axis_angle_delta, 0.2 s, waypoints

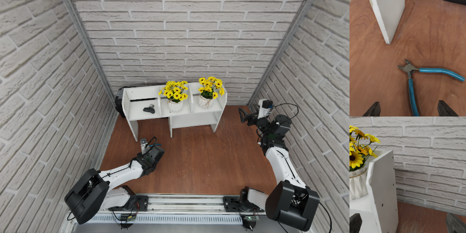R 393 -330 338, 95 31 -1, 31 -95 -1, 94. L 267 235 76, 72 30 -62, 37 -93 -1, 64. Camera -129 58 885, 64 0 -76, 1 -100 0

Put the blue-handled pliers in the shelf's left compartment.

right position: 0.0 0.0 0.0; rotation: -0.87 0.43 0.24 0.5; gripper: 9.4
left position: 1.5 0.0 -1.5; rotation: -0.65 -0.46 -0.60 0.2; gripper: 3.2
